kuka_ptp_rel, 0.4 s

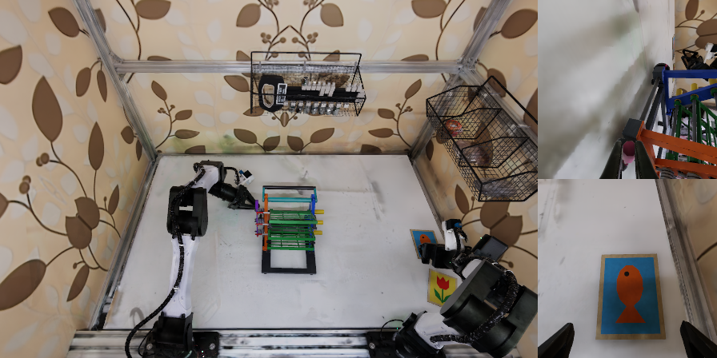R joints -48 79 31 -6 -29 -34, 265 -474 56, 69 -5 -72, -8 -100 -2, 93. L joints -6 152 125 -78 63 26, 445 116 41, -20 -87 -45, -26 -40 88, 11. Camera -130 63 898, 63 0 -77, 0 -100 0

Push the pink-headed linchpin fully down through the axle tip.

R: GRIP(93.0)
L: PTP_REL {A1 -0.03, A2 -0.09, A3 0.00, A4 -0.04, A5 0.02, A6 -0.06}
L: GRIP(0.0)
